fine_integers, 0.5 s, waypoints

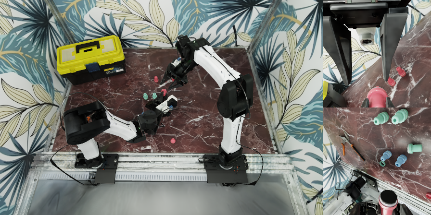R 314 -26 195, -22 63 -75, -18 -78 -60, 43. L 272 -13 174, 95 -30 -3, -25 -73 -63, 17. Camera -159 -24 879, 46 2 -89, 1 -100 -2
31392,-2632,19471,-24404,1255,3534,4321,27183,-1300,17358,-18379,9893,-19839,1662

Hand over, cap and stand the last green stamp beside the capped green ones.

31224,-2309,16359,-25245,-6402,1927,4348,21562,-2293,15384,-21691,13546,-16141,0
